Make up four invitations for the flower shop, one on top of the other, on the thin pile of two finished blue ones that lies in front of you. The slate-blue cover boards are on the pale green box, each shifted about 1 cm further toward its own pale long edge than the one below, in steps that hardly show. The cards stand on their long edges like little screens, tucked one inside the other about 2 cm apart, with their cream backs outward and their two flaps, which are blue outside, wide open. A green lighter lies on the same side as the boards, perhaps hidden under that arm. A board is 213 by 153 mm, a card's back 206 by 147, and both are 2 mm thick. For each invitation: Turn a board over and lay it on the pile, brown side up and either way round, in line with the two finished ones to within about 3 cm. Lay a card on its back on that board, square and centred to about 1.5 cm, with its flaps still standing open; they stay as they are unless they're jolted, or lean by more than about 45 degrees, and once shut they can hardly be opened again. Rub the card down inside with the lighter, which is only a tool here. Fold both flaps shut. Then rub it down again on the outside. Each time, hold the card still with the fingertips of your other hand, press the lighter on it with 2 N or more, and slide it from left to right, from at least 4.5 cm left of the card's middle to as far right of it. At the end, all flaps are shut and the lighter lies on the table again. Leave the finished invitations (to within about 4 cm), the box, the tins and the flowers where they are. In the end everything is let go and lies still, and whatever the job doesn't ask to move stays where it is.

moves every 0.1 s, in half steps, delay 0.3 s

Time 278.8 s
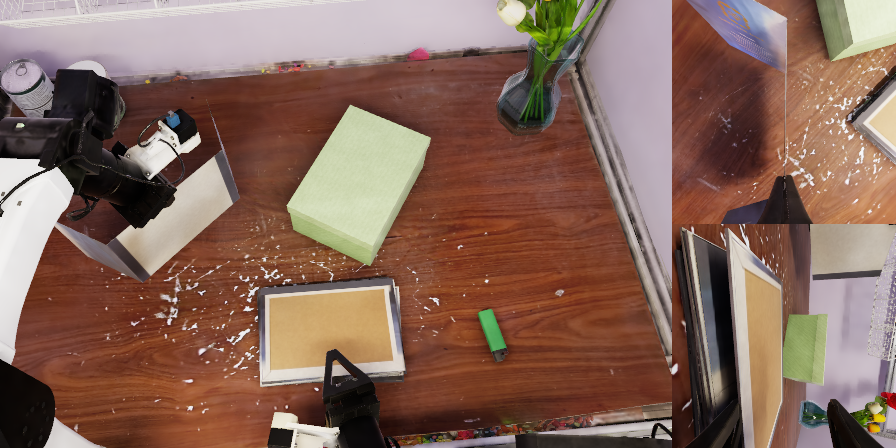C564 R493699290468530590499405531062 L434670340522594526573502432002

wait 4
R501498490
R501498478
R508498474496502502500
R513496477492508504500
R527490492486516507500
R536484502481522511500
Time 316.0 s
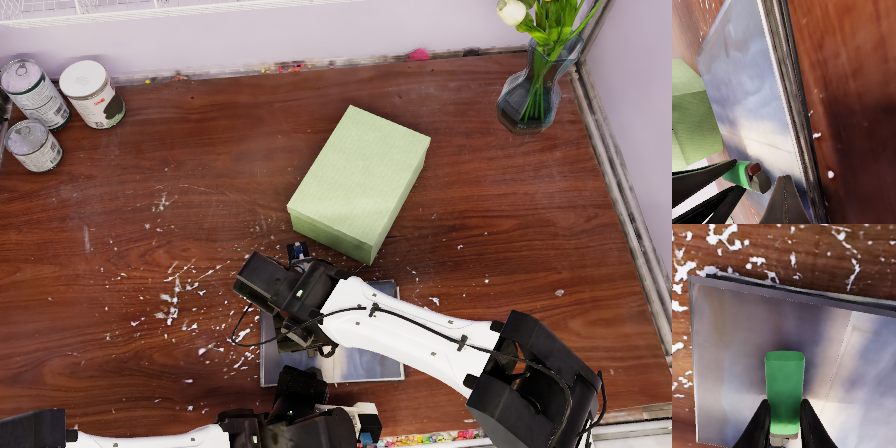C564 R484706303492599514598505520023 L485709289522569569478572434000

R638506504499500456490 L433548482488498533500
R634506504498500458490 L433548482488498533500
R632504502498502460490 L433548482488498533500
R628504502498502462490 L433548482488498533500
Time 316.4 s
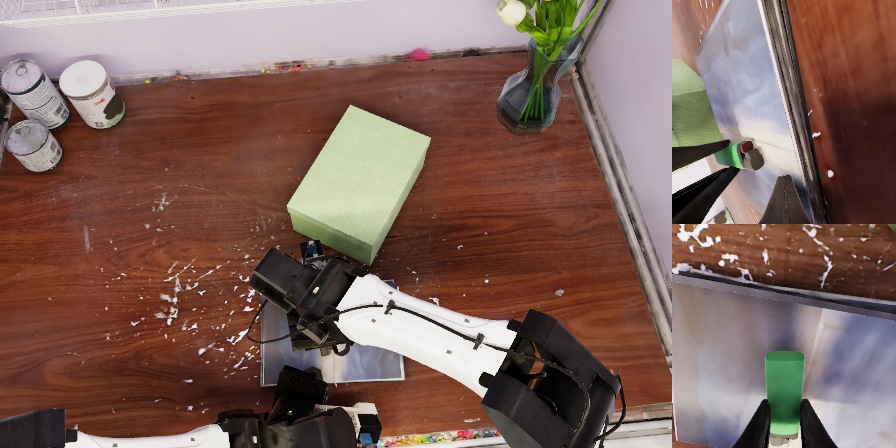C564 R489706304494599514598504520023 L485709289521569569478572434000

R624504501500502464490 L433546482488498533500
R622504501500500464490 L433546482488498533500
R618502503500500466490 L433546482488498533500
R618502503498500466490 L435546480488498533500
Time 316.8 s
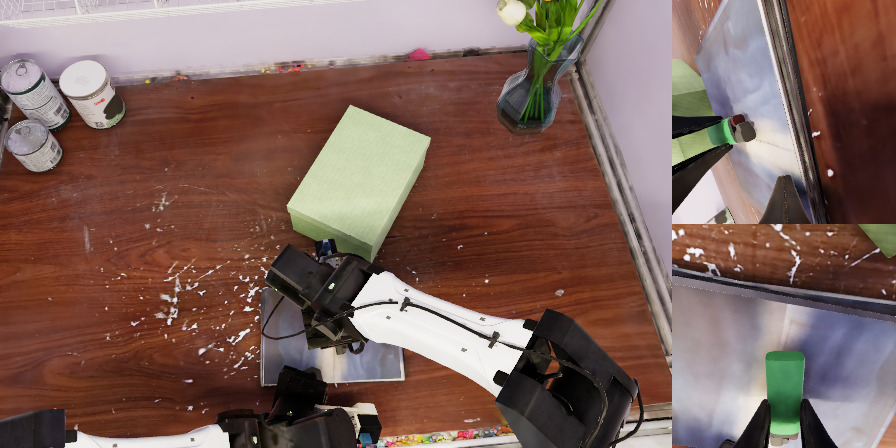C564 R494707304496599513598501520023 L485709289521569569478572434000

R616502503498500466490 L435546480488498531500
R614500503500500468490 L435546482488500531500
R614498501500500468490 L435546482488500531500
R612498501500502468490 L437546482488500531500
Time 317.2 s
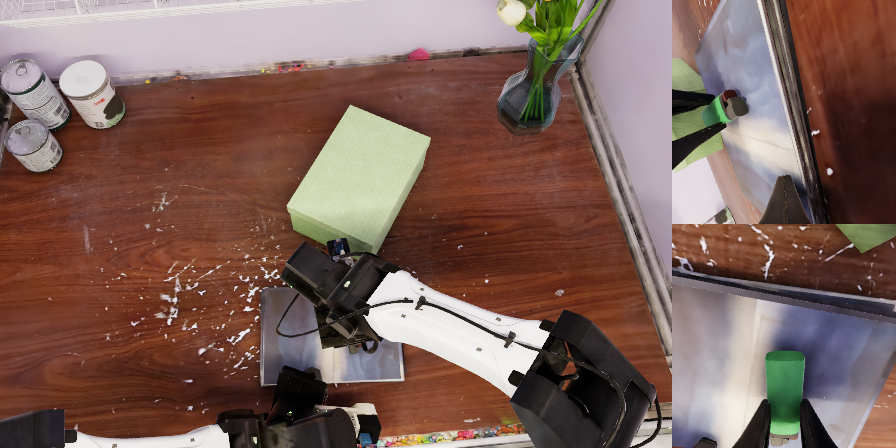C564 R499707305497599513598500521023 L484709289521569569478572434000

R602498502502502470490 L437546482488500531500
R590498499502500470490 L437546482488500531500
R570498502503500476490 L453534485491500523500
R556496503503500482490 L467526488493500518500
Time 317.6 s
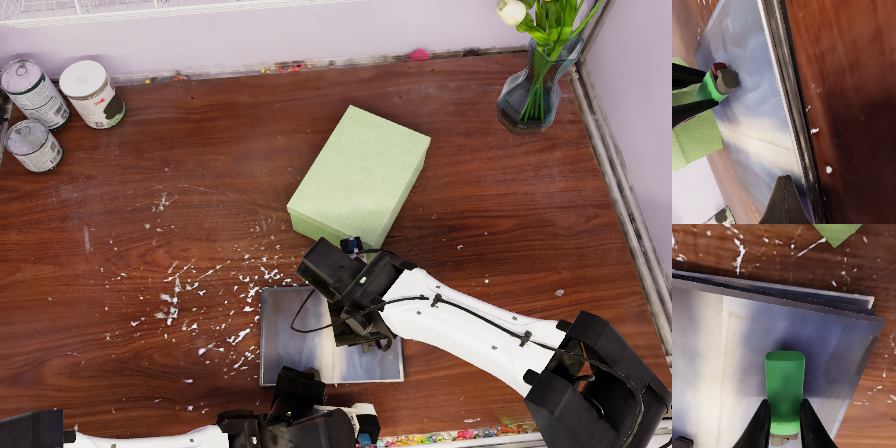C564 R504707305498599512598499520023 L484709289520569569478572434000

R546496505503500484490 L475520490493500512500
R540496506503502488490 L482514493495500510500
R540498506505502488490 L482514495496500508500
R536498508505500488490 L488512495496500506500
R532498508505500490490 L494508498498500504500
R529498510505502490490 L500506498498500500500
R527500512504502492490 L504502500
R525500512504502492490 L508498500500500496500
R523500513504502494490 L514496503500500494500
R523500513504502494490 L514496503500500494500
R523500513504502494490 L512496503500500494500
R523502513504502494490 L512498503
R523502513504502494490 L510498503
R500500500500500500490 L500500500500500500500
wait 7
R502494504 L522476507505498486518
R504490506504500500490 L543454515510498475518
R504490506 L545454513510498473515
R506468502 L532450500503500476500
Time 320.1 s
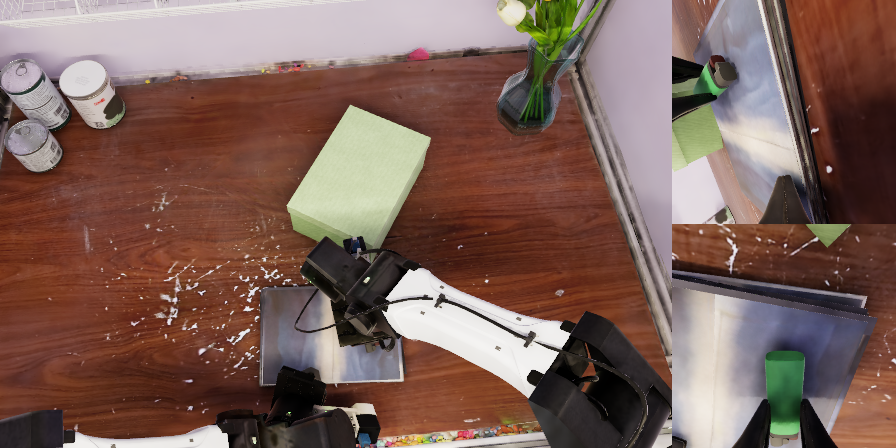C564 R505707305498599513598499521023 L484709289520569569478572434002

R508448496 L524432493503500476500
R535436492502502500490 L510410493501498476500
R561424492500502500490 L500394498502494474500
R572422494 L496392506502490474500
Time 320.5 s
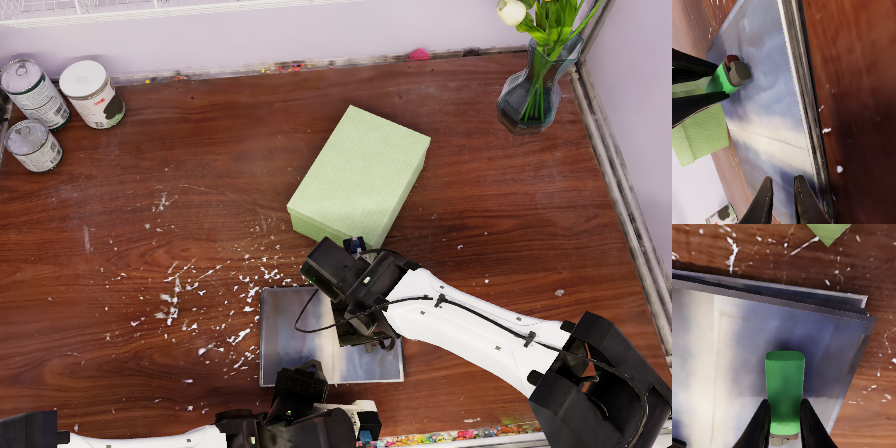C564 R505707305499599512598499521023 L484707289521568570479574436018

R587442489498500500490 L481404523497484476500
R593468482494496498490 L466420536493478480500
R597482480490496497490 L455428549489474481500
R595488480492494500490 L455432551489474481500
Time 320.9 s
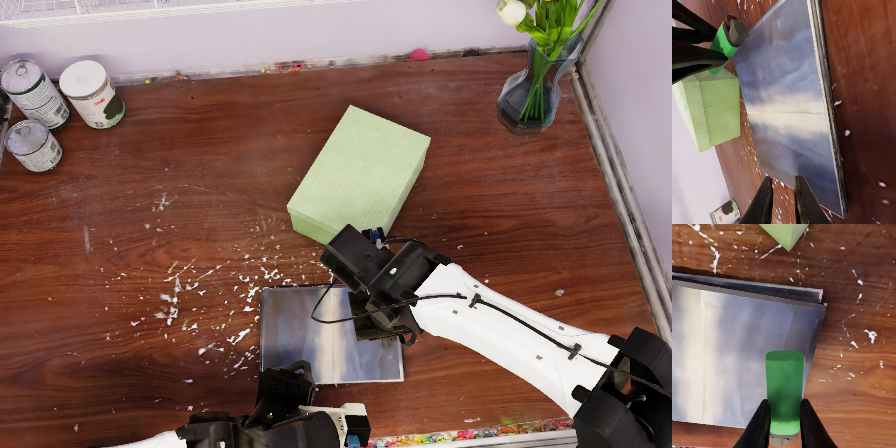C564 R513698305499599513598499518023 L481696287524568569482573434018

R587490479492494504490 L459432554489476481500
R584494477494492504490 L461434554489478481500
R579502479494492504490 L463436554489480481500
R579510479494492504490 L465436552491482481500
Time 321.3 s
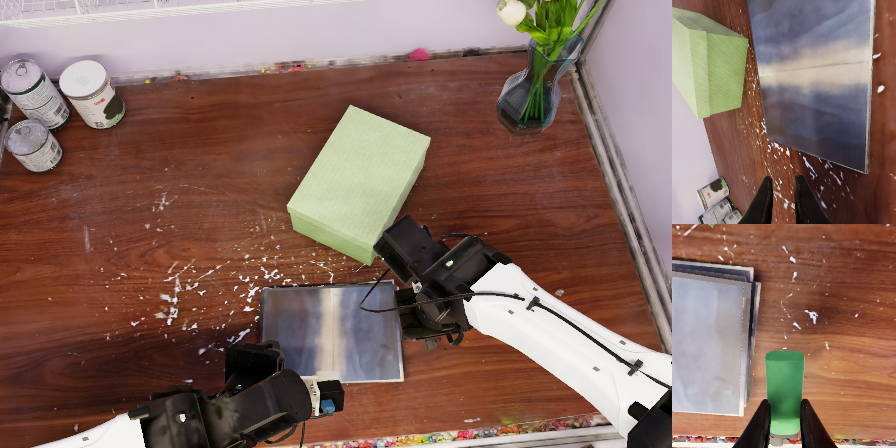C564 R529698304502600509599497517023 L469690293515573566493568427018

R575514480494492506490 L467436552493484482500
R567520484496490508490 L479442545495488484500
R553520489500490508490 L490448537499492486500
R538518494502490508490 L500456530501496486500
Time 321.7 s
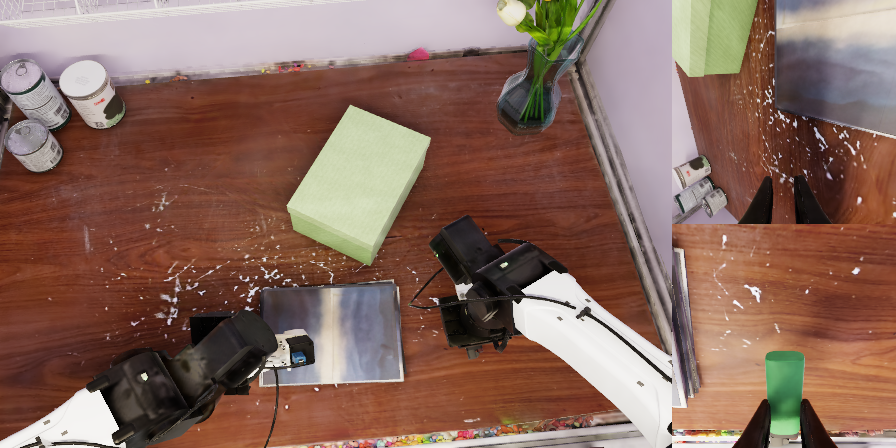C564 R544700301504600504599496516023 L458686300506580559505559419018

R520510499504490508490 L508462529505498488500
R506510504506492508490 L514462529509498488500
R498512506506492508490 L520460529513500487500
R494514504504496508490 L522458531517500487500
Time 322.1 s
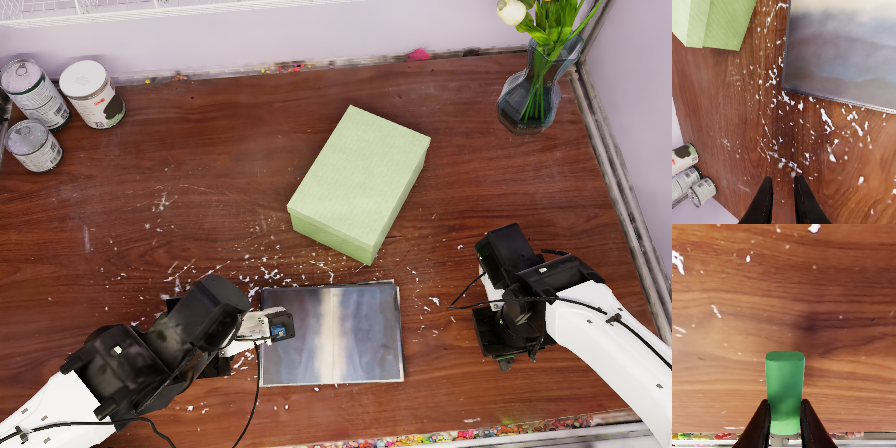C564 R555706298504600500598496517023 L452683302503585553512552416018

R494512504504498508490 L522458531517500485500
R492512504504498508490 L524458533519498485500
R492514502502498508490 L524458533519498485500
R492514502502498508490 L522460531517498487500
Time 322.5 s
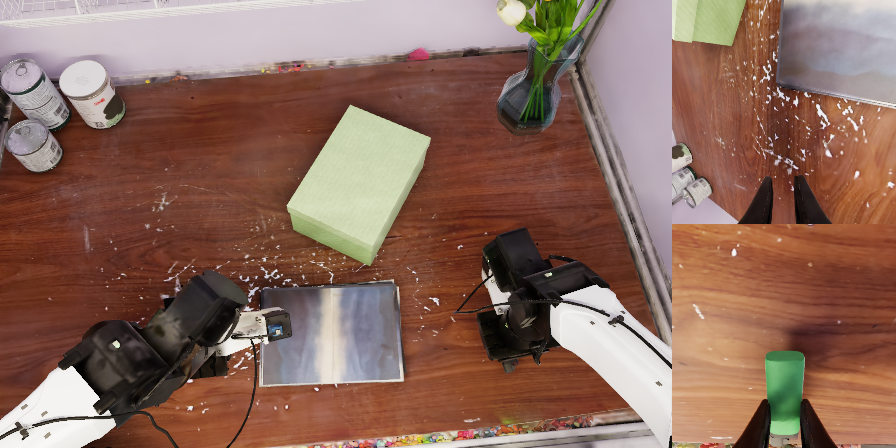C564 R557709298503600501598497519023 L452684302502586550511550414018

R492514502502498506490 L518468527515498489500
R492508502502500506490 L511480517510500493500
R492502504502500506490 L506492508506500496500
R492498504502500506490 L500496504
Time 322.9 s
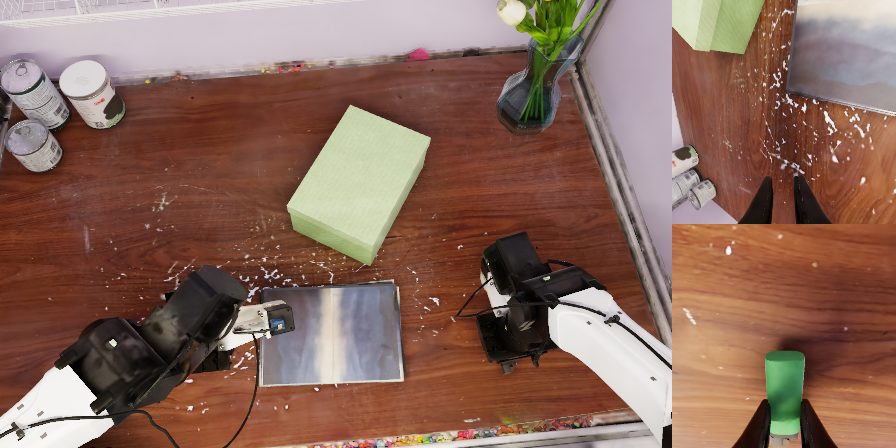C564 R557712298502600501598497520023 L454681304506584554513553416018

R492496502500500506490
R492496500
R492496498 L498504498
R492496500 L498504498
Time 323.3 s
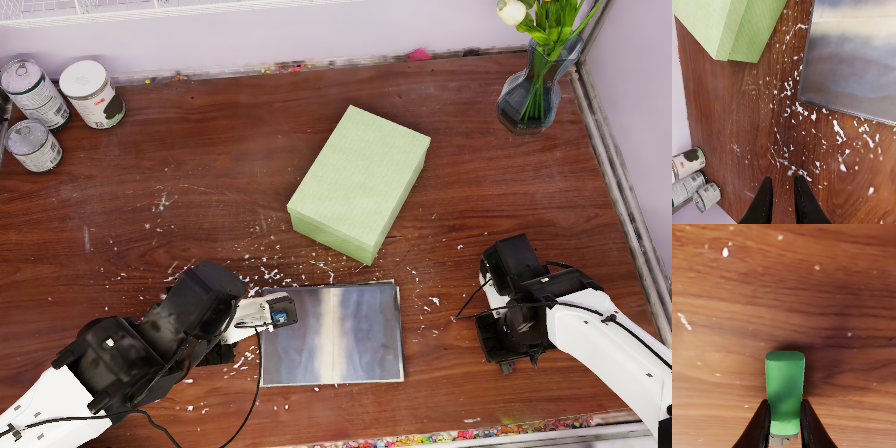C564 R557713299502600502598497520023 L455679306508582557515555418018

R494496500 L498504498
R496496500 L498504498
R498496500 L498504498
L498504498
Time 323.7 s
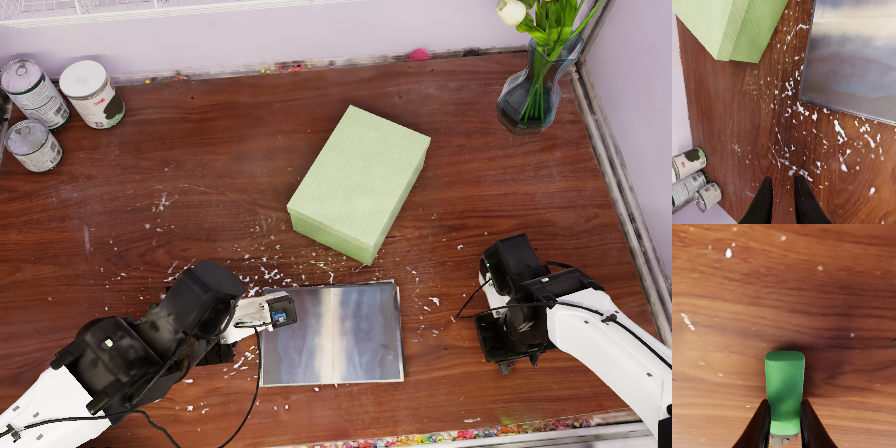C564 R556713299501600501598499520023 L455679306508582557515556418018

L498504498
L498504498
L498504498
R500496502 L498504498
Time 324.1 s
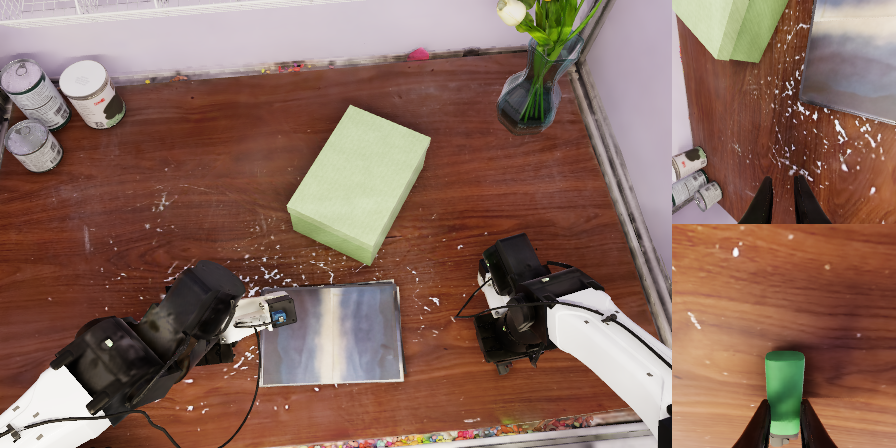C564 R556713298499600501598500520023 L455678306508582557515556418018

L498504498
R500496502 L498504498
R500498504
R502498504
R500498504
R500498504
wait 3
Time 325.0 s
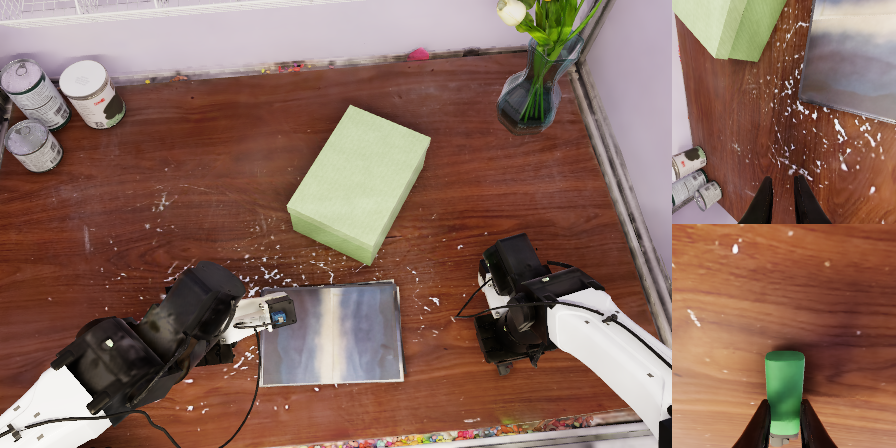C564 R556712298500600500598500520023 L455679306508582557515556418018

hold
R500502502502500500528
R500504502502500500528
R500504502502500500523
R500504500
R502484496
R506462492
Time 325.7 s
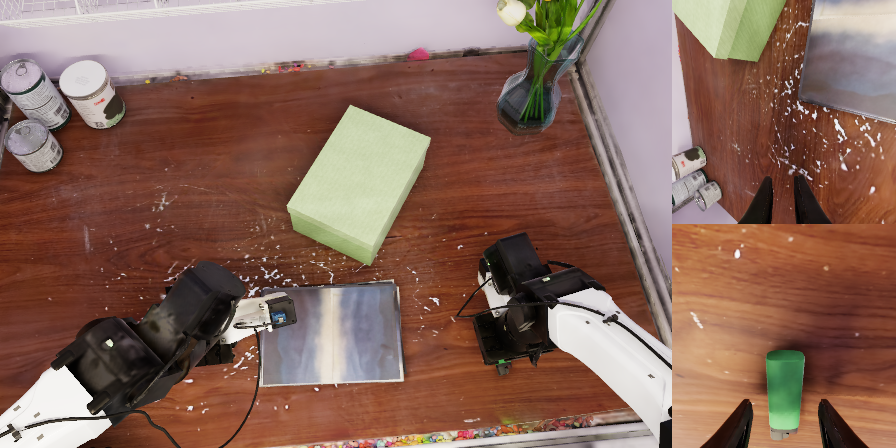C564 R555712299499600501598501520049 L455679306508582557515556418018

R511422487
R513394483
R516404475494500498500
R518428467488498495500
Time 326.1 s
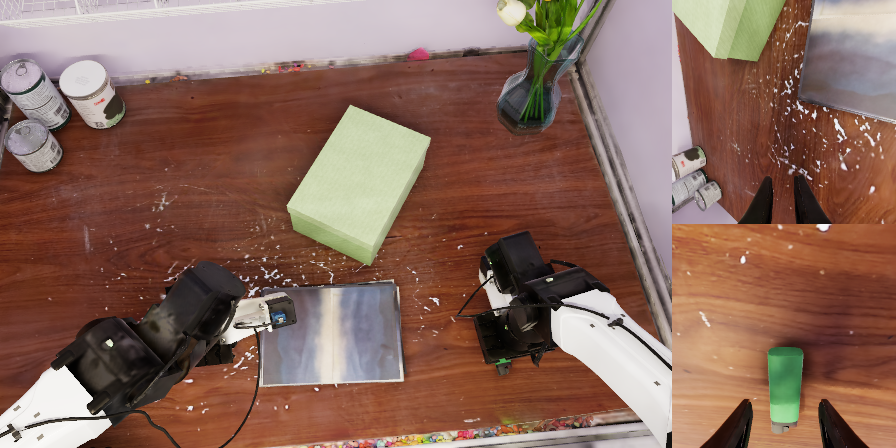C564 R555709299499600503598501520049 L455679306508582557514556418018

R516470461482498495500
R514494467482498495500
R509504477488500495500
R507504484492500498500
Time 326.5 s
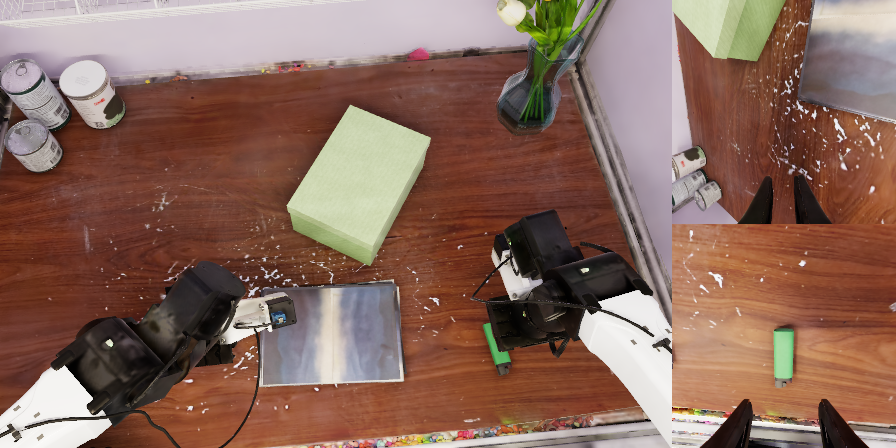C564 R556693300497600508598501520049 L455679306508582557514556418018

R505504490494500498500
R504502492
R504502494
R502502496
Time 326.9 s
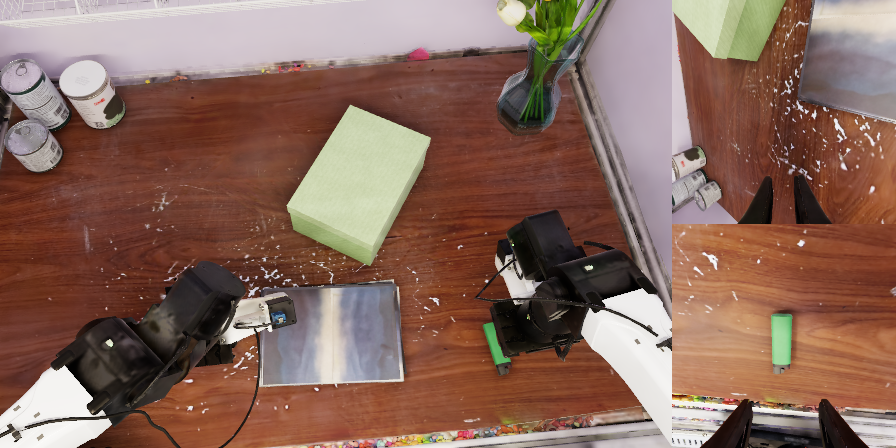C564 R557693297498600503598501520049 L455679306508582557514556418018

hold
hold
hold
hold
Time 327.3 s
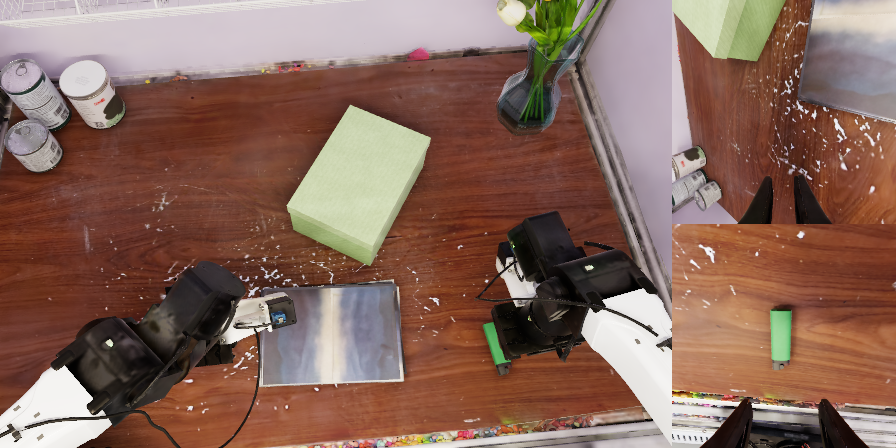C564 R557693296499600502598501520049 L455679306508582557514556418018

hold
hold
hold
hold
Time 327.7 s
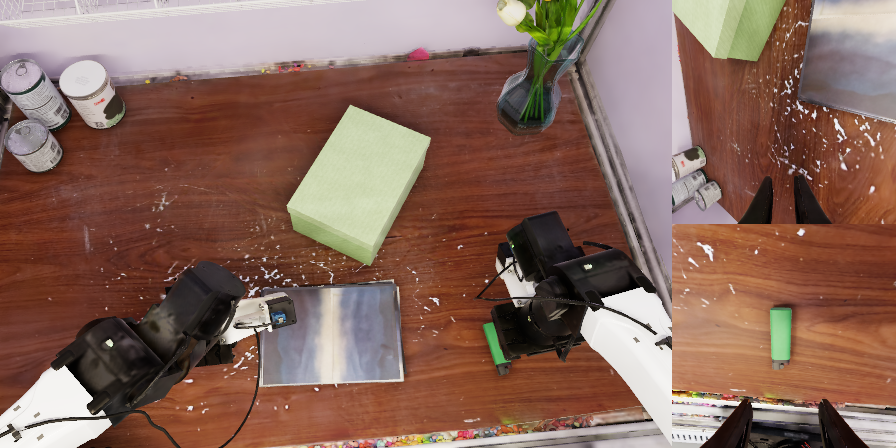C564 R557693296499600501598501520049 L455679306508582557514556418018

hold
hold
hold
hold
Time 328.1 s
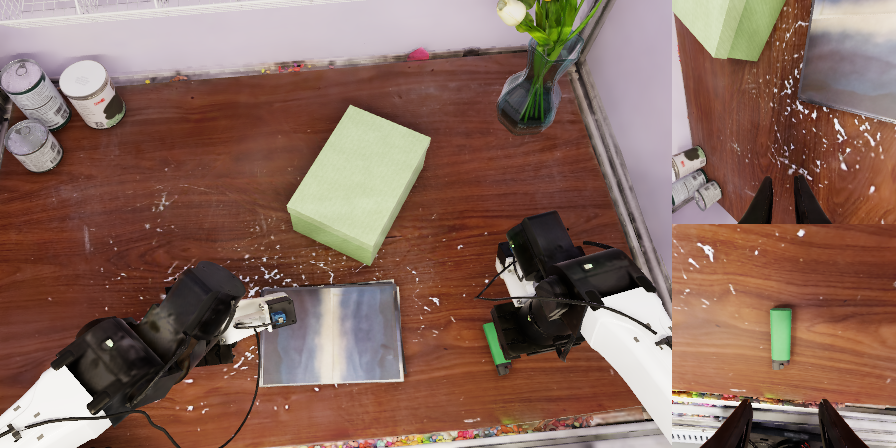C564 R557693296499600501598501520049 L455679306508582557514556418018

hold
hold
hold
hold
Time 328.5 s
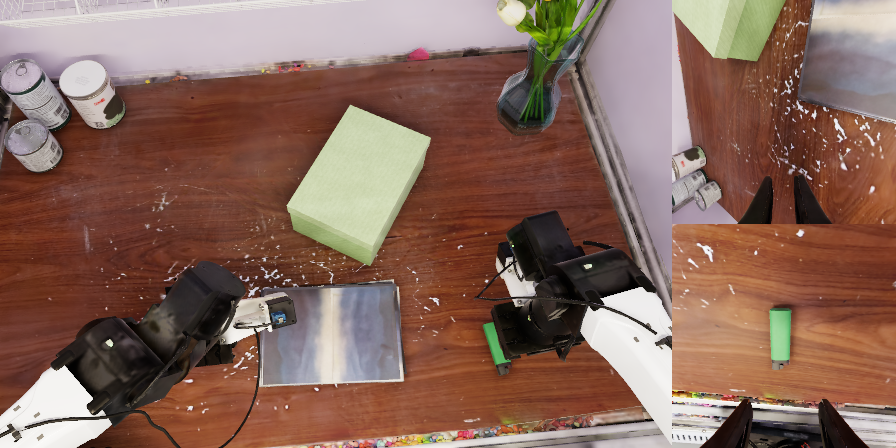C564 R557693296499600501598501520049 L455679306508582557514556418018

hold
hold
hold
hold
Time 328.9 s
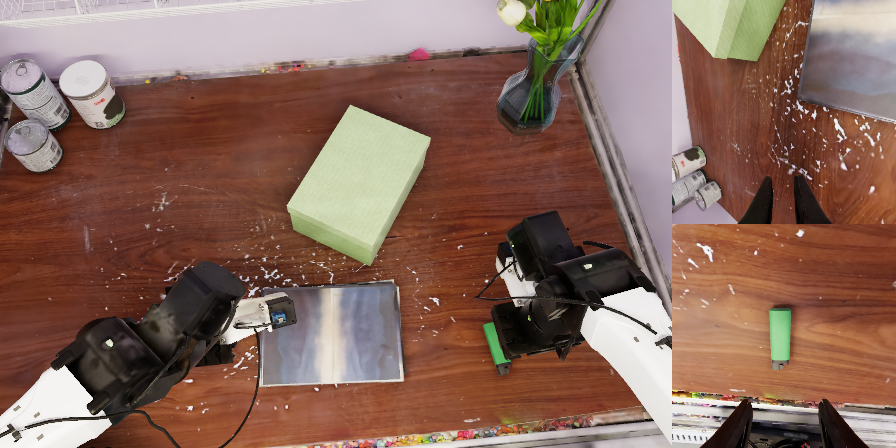C564 R557693296499600501598501520049 L455679306508582557514556418018

done
